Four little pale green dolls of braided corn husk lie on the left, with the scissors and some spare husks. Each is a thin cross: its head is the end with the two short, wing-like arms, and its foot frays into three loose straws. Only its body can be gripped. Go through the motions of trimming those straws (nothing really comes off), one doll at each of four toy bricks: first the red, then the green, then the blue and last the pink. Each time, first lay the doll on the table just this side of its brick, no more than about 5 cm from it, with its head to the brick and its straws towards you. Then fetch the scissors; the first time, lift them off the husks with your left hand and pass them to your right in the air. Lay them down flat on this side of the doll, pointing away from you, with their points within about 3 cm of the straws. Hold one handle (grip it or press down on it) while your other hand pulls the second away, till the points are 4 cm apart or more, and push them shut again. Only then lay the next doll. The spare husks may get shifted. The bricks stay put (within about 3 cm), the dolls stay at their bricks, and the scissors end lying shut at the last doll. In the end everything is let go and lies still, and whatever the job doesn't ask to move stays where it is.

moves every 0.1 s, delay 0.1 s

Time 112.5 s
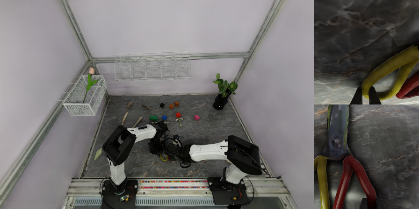C549 R522718333485587546599509515012 L499719326520594471597485517010

R513498516499469500490
R511499517499468500490 L499500498
R510499518499468500490 L499500498
R508499515499473499490 L499500498
R506499512500477499490 L499500498
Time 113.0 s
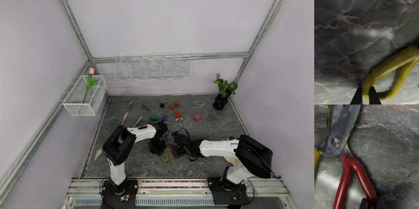C549 R527718339470588537587509548012 L499719326520594471597485519010

R504499506500485500490 L499500498
R503499503500491500490 L499500498
R501499501500495500490 L499500498
R501499500500496500490 L500500498
R501499500500497500490 L500500498
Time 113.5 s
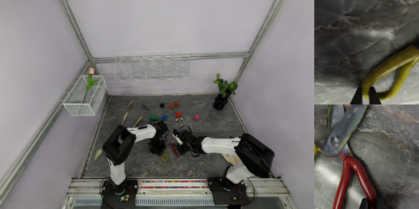C549 R529718341466588533580509559012 L499719326520594471597485518010

R501499500500497500490
hold
hold
hold
hold
